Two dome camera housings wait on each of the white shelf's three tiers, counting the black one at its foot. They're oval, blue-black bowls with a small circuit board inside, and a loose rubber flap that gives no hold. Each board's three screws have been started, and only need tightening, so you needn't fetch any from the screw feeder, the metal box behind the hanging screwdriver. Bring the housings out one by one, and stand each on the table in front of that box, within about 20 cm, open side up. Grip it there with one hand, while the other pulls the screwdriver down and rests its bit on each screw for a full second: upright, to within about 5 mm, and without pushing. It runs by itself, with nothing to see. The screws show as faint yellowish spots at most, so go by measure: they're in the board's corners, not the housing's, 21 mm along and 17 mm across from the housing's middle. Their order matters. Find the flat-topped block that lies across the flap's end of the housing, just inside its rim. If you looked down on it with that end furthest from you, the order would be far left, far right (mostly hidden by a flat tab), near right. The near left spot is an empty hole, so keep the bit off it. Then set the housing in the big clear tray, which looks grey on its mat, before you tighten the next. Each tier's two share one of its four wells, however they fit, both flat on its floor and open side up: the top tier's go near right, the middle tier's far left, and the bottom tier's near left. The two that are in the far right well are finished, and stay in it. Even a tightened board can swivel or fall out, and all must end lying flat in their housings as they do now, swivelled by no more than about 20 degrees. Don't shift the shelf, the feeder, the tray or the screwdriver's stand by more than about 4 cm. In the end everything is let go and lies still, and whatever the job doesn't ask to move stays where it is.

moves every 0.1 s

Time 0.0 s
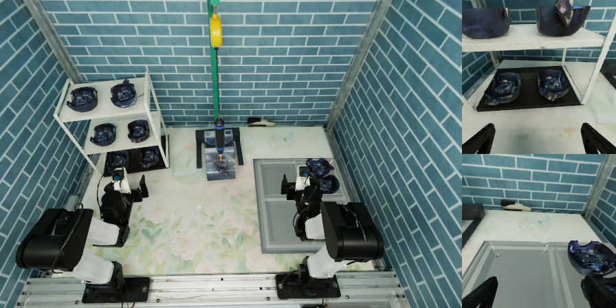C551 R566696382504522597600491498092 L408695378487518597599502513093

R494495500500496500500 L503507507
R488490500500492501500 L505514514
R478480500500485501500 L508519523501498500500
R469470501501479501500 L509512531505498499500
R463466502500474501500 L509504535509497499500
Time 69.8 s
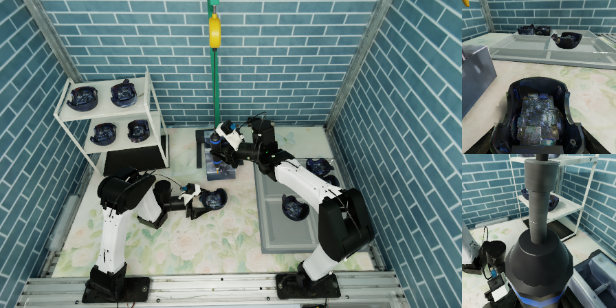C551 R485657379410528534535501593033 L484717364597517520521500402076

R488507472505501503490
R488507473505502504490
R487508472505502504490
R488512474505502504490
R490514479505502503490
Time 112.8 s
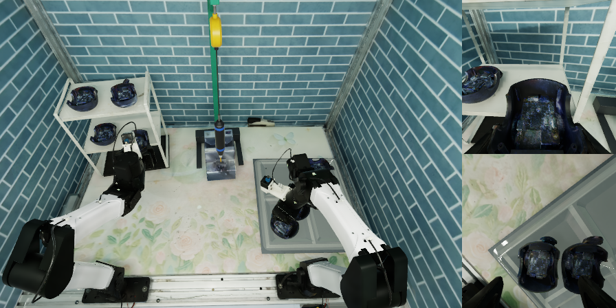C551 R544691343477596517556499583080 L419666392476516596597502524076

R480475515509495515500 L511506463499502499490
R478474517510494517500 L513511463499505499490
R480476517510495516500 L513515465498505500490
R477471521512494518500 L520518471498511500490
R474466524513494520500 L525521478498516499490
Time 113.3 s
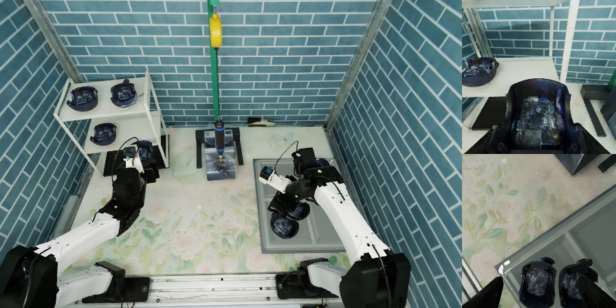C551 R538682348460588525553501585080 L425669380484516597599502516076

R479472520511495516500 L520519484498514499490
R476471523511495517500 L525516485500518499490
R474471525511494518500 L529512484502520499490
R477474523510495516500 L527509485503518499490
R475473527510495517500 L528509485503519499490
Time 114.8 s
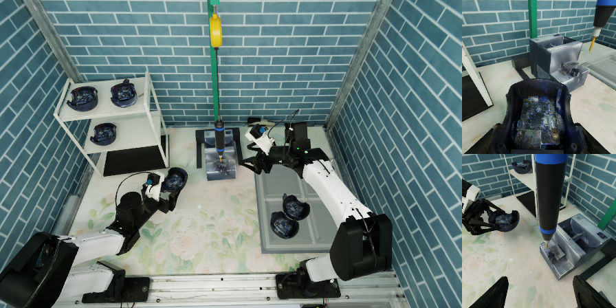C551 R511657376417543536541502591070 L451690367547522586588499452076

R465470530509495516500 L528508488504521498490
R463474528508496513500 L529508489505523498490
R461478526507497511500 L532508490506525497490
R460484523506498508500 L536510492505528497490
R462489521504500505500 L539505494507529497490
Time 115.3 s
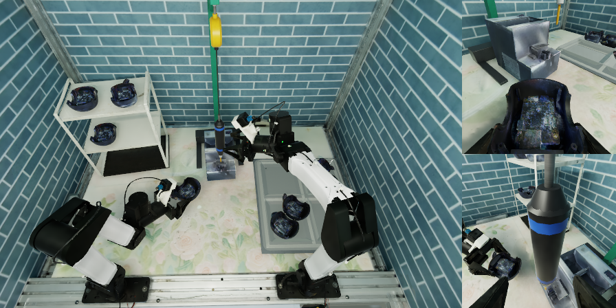C551 R498652384411531533535502594070 L461701364566525571574496433076

R470492520504502503500 L540500497509530496490
R475494519503503502500 L539502495509530496490
R485496515503503502486 L538507492506531496490
R491498513503502501486 L536510490505531497490
R495499510503502501492 L535511490504530497490
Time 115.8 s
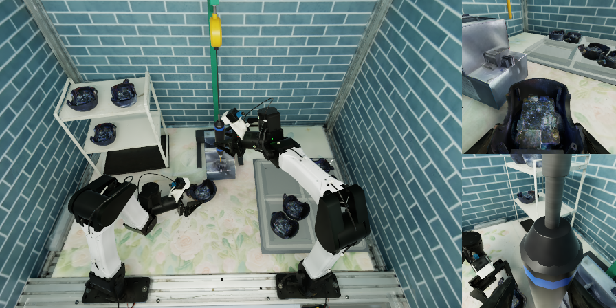C551 R490650387410529533535502594056 L474706366587520546547497412076

R495498509503502501500 L532513488503528498490
R496499509503502501500 L524511486502522499490
R495499508502501501500 L516514484500516500490
R496499507 L511517483498512500490
R497499504 L509519485497510500490
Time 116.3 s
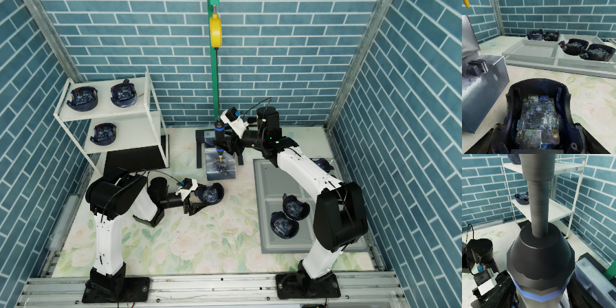C551 R489650389411528535536501593056 L482712366595517526526499404076

R499498502 L508514488498508500490
L506508490500506500490
L506506491501505499490
L505509491501504499490
L504509491500504500490
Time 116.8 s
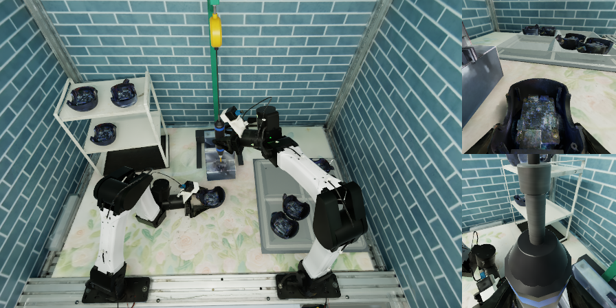C551 R489650389411528535537500593056 L482716366596517523524499403076

R500501500500500500482 L504507491500503500490
R500501500500500500482 L504505492500503499490
R500501499500500500472 L504505491500503499490
R500502499500500500481 L504504491499503500490
R500502499500500500487 L503504491498503500490
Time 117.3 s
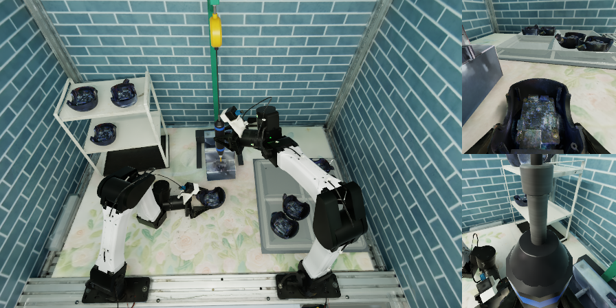C551 R489649389411527535537500593033 L483717366596516523523501403076

R500502499500500500488 L503504491497503500490
R500502499499500500488 L503504491497503500490
R500503499 L503504491497503500490
R500503499 L503504491497503501490
R500503499 L502504492497502501490
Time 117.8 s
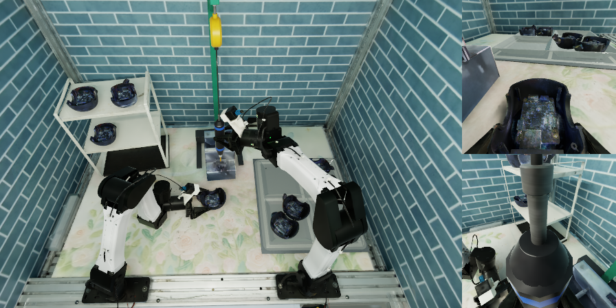C551 R489649389410527535537500593033 L484717364597516521521501402076

R500503499 L500504495
R501503500 L499504496
R501502500 L499504497
R501502500 L499504497
R501502500 L499504497
R501502500 L499504498
L499504498
L499504498
L499504499
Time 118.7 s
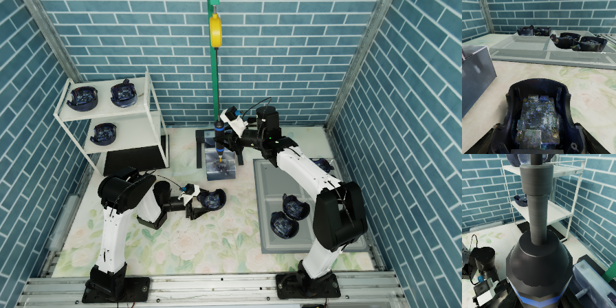C551 R489650389410527535537500593033 L484717363597516520520501402076

L500503499
L500503500
L500503500
L500503500
L500503500
R496505490501500500490 L500503500
R493510481 L500503500
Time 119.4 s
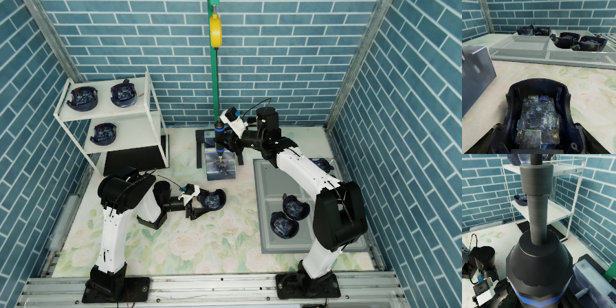C551 R489650389410528535537500593033 L484717363597516520520501402076

R488514470502500502490 L500502500
R485507463504500503490 L500502500
R486498466507501505490 L500502500
R486495469508502506490 L500503500
R486496470509503506490 L500502500
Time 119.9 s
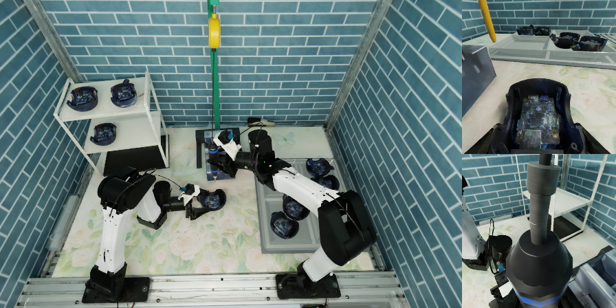C551 R484662374410528533535502594033 L484717363597516520520501402076

R486497470508503506490 L500502500
R487501471508503506490 L500502500
R489503476507503506490 L500502500
R491504480507503505490 L500502500
R493503488506502505490 L500502500
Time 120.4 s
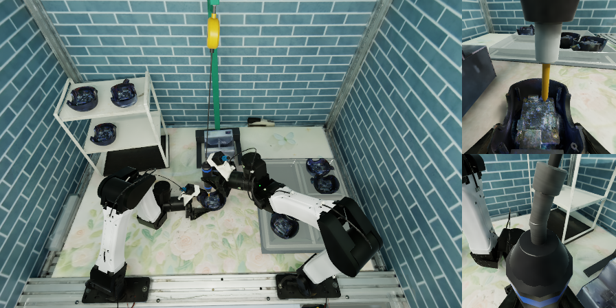C551 R479670362409525534535501594033 L484717363597516520520501402076

R496501493506502504490 L500502500
R497500496506502504490 L500502500
R496502497505501503490 L500502500
R496503496504500503490 L500502500
R496505498503500502490 L500502500
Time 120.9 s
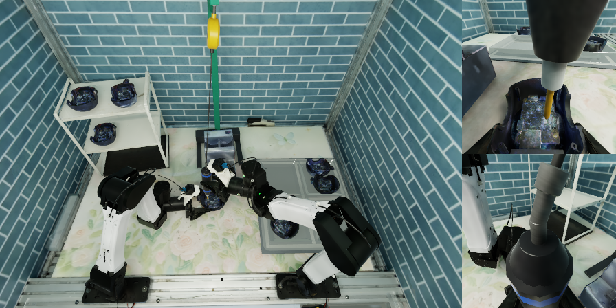C551 R479673361409522536537498593033 L484717363597516520520501402076

R497505498 L500502500
R496506498 L500502500
R496506497 L500502500
R496504497 L500502500
R497502497 L500502500
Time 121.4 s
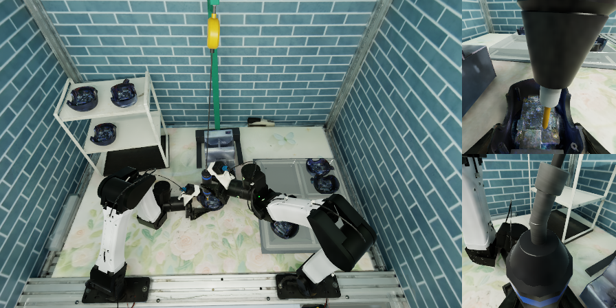C551 R478676361409521537537497593033 L484717363597516520520501402076

R497499497 L500502500
R497499497 L500502500
R497499498 L500502500
R497499498 L500502500
R498500498 L500502500
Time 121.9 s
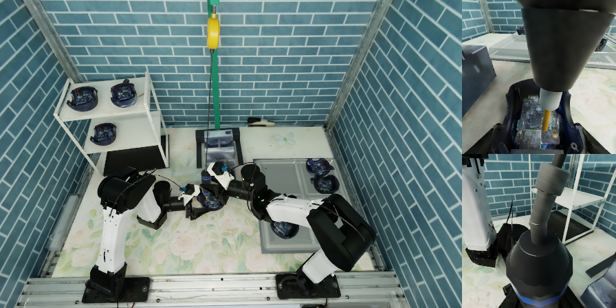C551 R478676360409520537537497593033 L484717363597516520520501402076

L500502500
L500502500
L500502500
L500502500
R500504499499500499490 L500502500
R500507499 L500502500
R500509499498500499490 L500502500
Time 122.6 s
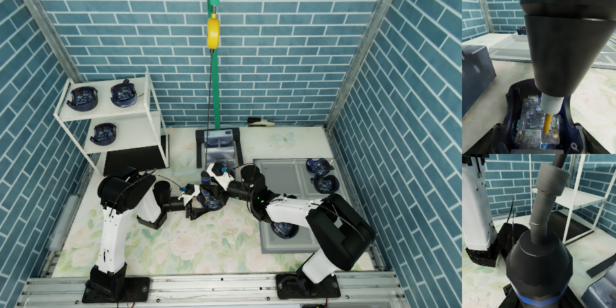C551 R478677360409520537537497593033 L484717363597516520520501402076

R501507499 L500502500
R501504500 L500502500
L500502500
L500502500
L500502500
L500502500
R501503499499500499490 L500502500
R501506499498500498490 L500502500
R502508498497500497490 L500502500
R502511498495500496490 L500502500
R502511498496500496490 L500502500
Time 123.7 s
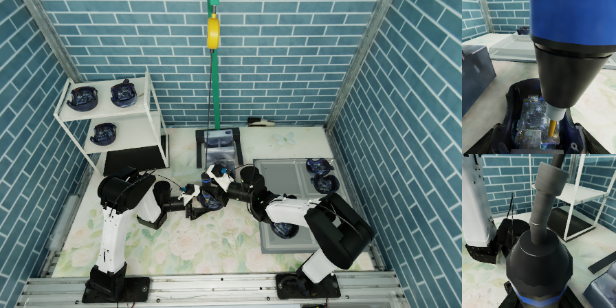C551 R478679360410522536537498593033 L484717363597516520520500402076

R502509498496500497490 L500502500
R501506499497500498490 L500502500
R501505499498500498490 L500502500
R501505499498500498490 L500502500
R501505499498500498490 L500502500
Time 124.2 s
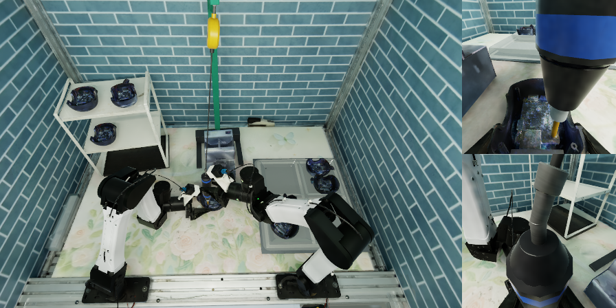C551 R478680360410524536537499593033 L484717363597516520520501402076

R501504499 L500502500
R501504499 L500502500
R501504499 L500502500
R501504499 L500502500
R501504499 L500502500
R501504499 L500502500
R501504499 L500502500
R501504499 L500502500
R501504499 L500502500
R501504499 L500502500
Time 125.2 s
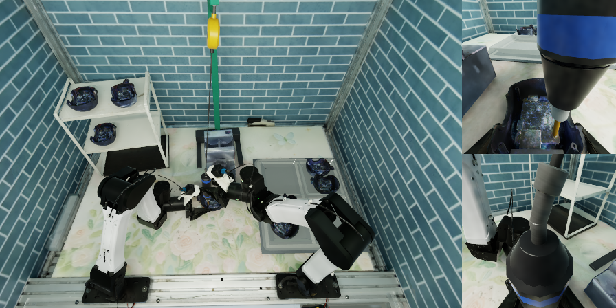C551 R478680359410524536537499593033 L484717363597516520520501402076

R500503500 L500502500
R500502500 L500502500
R500502500 L500502500
R500502500 L500502500
R500502500 L500502500
R500502500 L500502500
R500502500 L500502500
R500502500 L500502500
R500502500 L500502500
R499490502504500503490 L500502500
R497479504508500507490 L500502500
R497481511508500506490 L500502500
R496483516507500506490 L500502500
R496484520507500505490 L500502500
R496484520506500505490 L500502500
R498485518506500504490 L500502500
R498486517506500504490 L500502500
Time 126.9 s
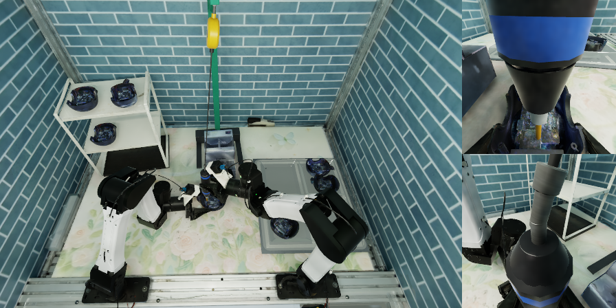C551 R477680363410524536537500593033 L484717363597516520520501402076

R498487516506500504490 L500502500
R498487515506500504490 L500502500
R499489512505500503490 L500502500
R500491510505500502490 L500502500
R500491508505500502490 L500502500
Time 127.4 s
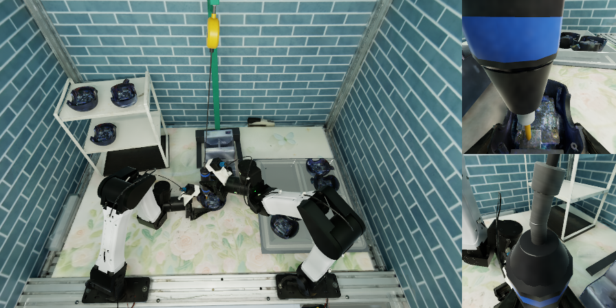C551 R477680365409524535536501593033 L484717363597516520520501402076

R500491508505500502490 L500502500
R500491508505500502490 L500502500
R500491508505500502490 L500502500
R500491508505500502490 L500502500
R500491508505500503490 L500502500
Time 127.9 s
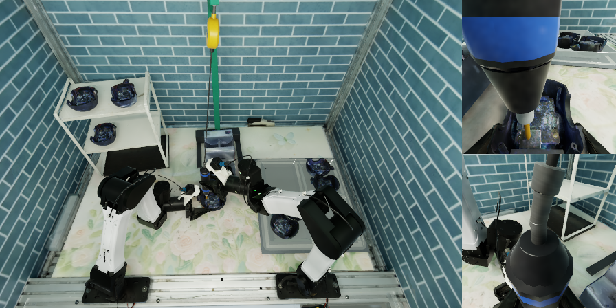C551 R477680366409524535536501593033 L484717363597516520520501402076

R500491507505500502490 L500502500
R500491505505500502490 L500502500
R499491503505500502490 L500502500
R499492502504500502490 L500502500
R499492502503500503490 L500502500
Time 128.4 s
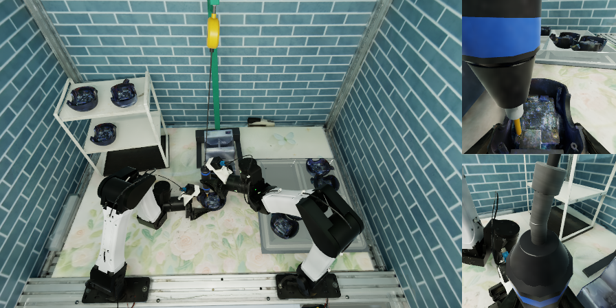C551 R477680367409523535536498593033 L484717363597516520520501402076

R499492501502500502490 L500502500
R499492501502500502490 L500502500
R499492500 L500502500
R499493500 L500502500
R499493500 L500502500
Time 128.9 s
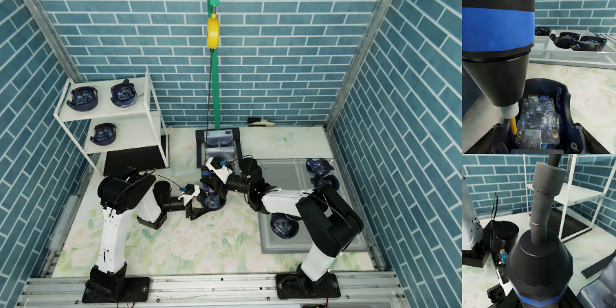C551 R477679367409522536536497593033 L484717363597516520520501402076

R499494500 L500502500
R500495500 L500502500
R500496500 L500502500
R500497500 L500502500
R500497500 L500502500
R500497500 L500502500
R500498500 L500502500
R500498499 L500502500
L500502500
R500499500 L500502500
R501500500499501500490 L500502500
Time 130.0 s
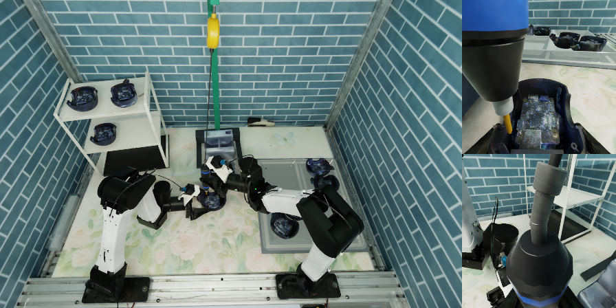C551 R477678368409521536536497593033 L484717363597516520520501402076

R500501500 L500502500
L500502500
R501505500498500499490 L500502500
R501508499497500498490 L500502500
R501510498496500497490 L500502500
R501512497495500496490 L500502500
R502512498495500496490 L500502500
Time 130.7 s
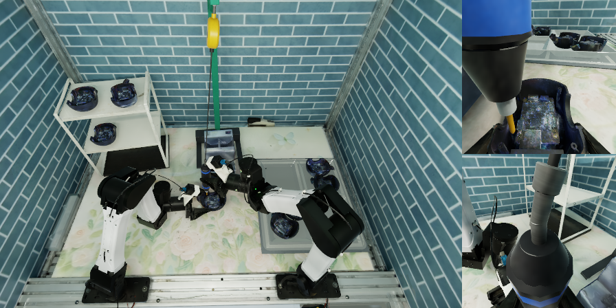C551 R477678368409522536537498593033 L484717363597516520520501402076

R502510498496500497490 L500502500
R501508499497500498490 L500502500
R501506499498500498490 L500502500
R501506499 L500502500
R501506499498500498490 L500502500
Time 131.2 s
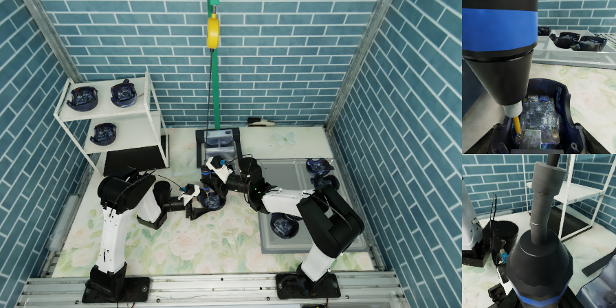C551 R477679367410524536537499593033 L484717363597516520520501402076

R500506499 L500502500
R500504499 L500502500
R500504499 L500502500
R501504500 L500502500
R501504500 L500502500
R500504499 L500502500
R500504499 L500502500
R501503500 L500502500
R500503499 L500502500
R500503499 L500502500
R500503499 L500502500
R500503499 L500502500
R500503499 L500502500
R500503499 L500502500
R500503499 L500502500
R500503499 L500502500
R500503499 L500502500
R500503499 L500502500
R500503499 L500502500
R500503499 L500502500
R500503499 L500502500
R500503499 L500502500
R500503499 L500502500
R500503499 L500502500
R500503499 L500502500
R500503499 L500502500
R500503499 L500502500
R500503499 L500502500
R500503499 L500502500
R499492501504500503490 L500502500
R497481503508500506490 L500502500
R505482505508500506490 L500502500
R512483506507500505490 L500502500
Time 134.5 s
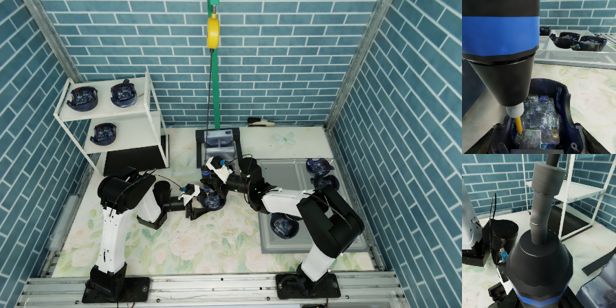C551 R477680367410524536537499593033 L484717363597516520520501402076

R518484508507500505490 L500502500
R520484507507500504490 L500502500
R518485506506499504490 L500502500
R513485503506499504490 L500502500
R510485502506498503490 L500502500
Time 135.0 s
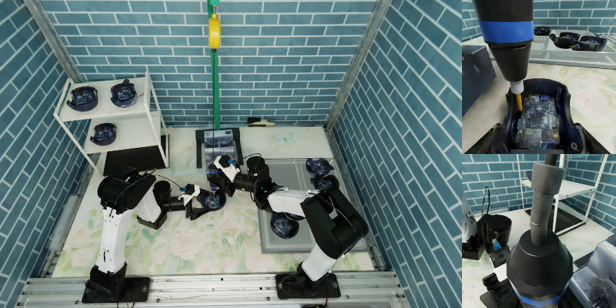C551 R484681370411524538539499592033 L484717363597516520520501402076

R509483501506498504490 L500502500
R509481501506497504490 L500502500
R508481500506497505490 L500502500
R505482500506498504490 L500502500
R504483501505499504490 L499502501
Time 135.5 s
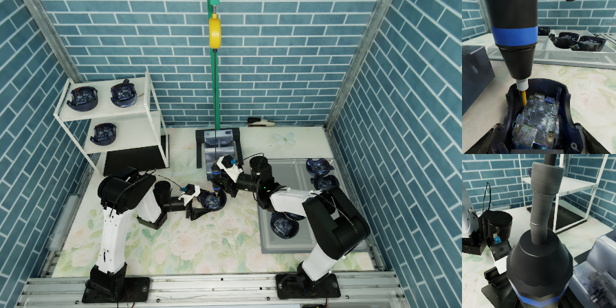C551 R486682369410525536537500593033 L484717363597516519520501402076

R503483502505499504490 L499502501
R503483502505499504490 L499502501
R503483502506500504490 L498502502
R503482503506500504490 L498502502
R503482503506500504490 L498502502
